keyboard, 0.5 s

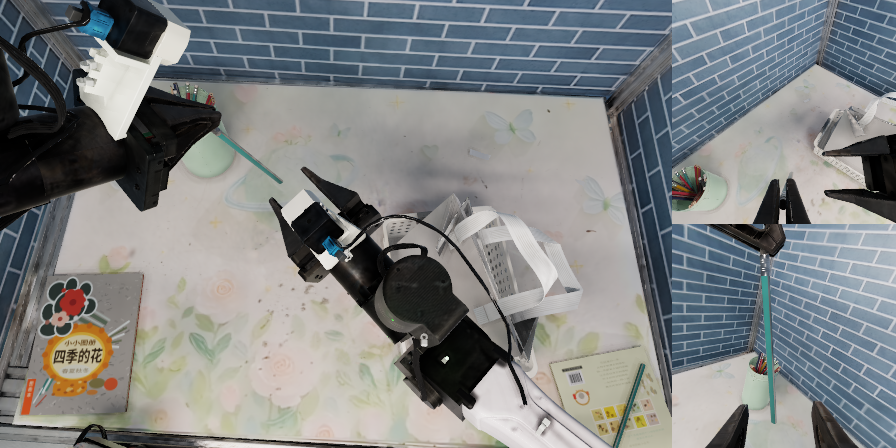R -42 443 200, -65 -2 76, 73 -28 62, 45. L -118 336 225, 64 50 58, 67 0 -74, 5. Camera 796, 1 94 34, 100 -1 0

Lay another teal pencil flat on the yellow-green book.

R> a2 f2 w2 L> d1 f1 w1 x5
